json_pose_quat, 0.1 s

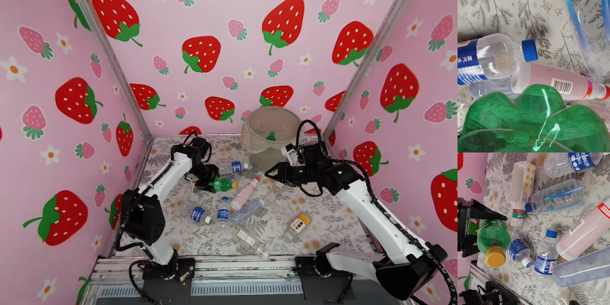R 258 -102 287, 35 68 -64, 11 -71 -69, 52. L 287 121 174, -4 -45 -89, 95 -28 10, 57. Camera -118 62 883, 64 0 -77, -1 -100 -1
{"right": {"position": [0.258, -0.102, 0.287], "rotation": [0.380, -0.906, 0.018, -0.188], "gripper": 0.052}, "left": {"position": [0.287, 0.121, 0.174], "rotation": [0.174, 0.785, 0.575, -0.150], "gripper": 0.057}}

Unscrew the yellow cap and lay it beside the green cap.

{"right": {"position": [0.251, -0.089, 0.283], "rotation": [0.413, -0.892, 0.027, -0.182]}, "left": {"position": [0.300, 0.083, 0.178], "rotation": [0.210, 0.783, 0.556, -0.183], "gripper": 0.051}}
